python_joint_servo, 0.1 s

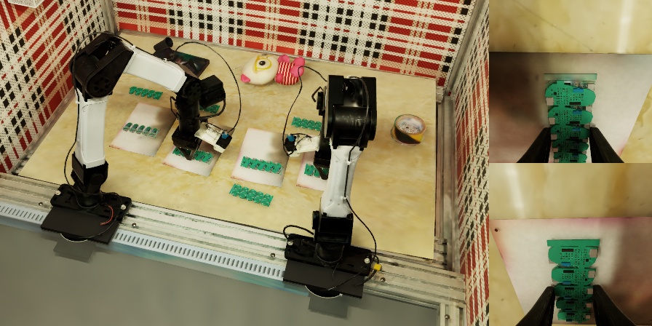R joints 10 97 53 -47 0 -81, 264 -259 19, -2 -1 -100, 100 2 -2, 36. L joints -39 104 62 -48 0 57, 240 115 19, -1 1 -100, -100 9 1, 36. Camera -705 -290 1068, 66 18 -73, 26 -97 0
right.servo_j([0.169, 1.688, 0.933, -0.817, 0.007, -1.416])
right.gripper.move(0.036)
left.servo_j([-0.679, 1.820, 1.082, -0.831, -0.005, 0.987])
left.gripper.move(0.036)

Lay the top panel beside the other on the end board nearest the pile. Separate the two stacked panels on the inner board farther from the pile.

right.servo_j([0.156, 1.714, 1.039, -0.901, 0.007, -1.429])
right.gripper.move(0.028)
left.servo_j([-0.656, 1.842, 1.185, -0.915, -0.004, 1.018])
left.gripper.move(0.025)
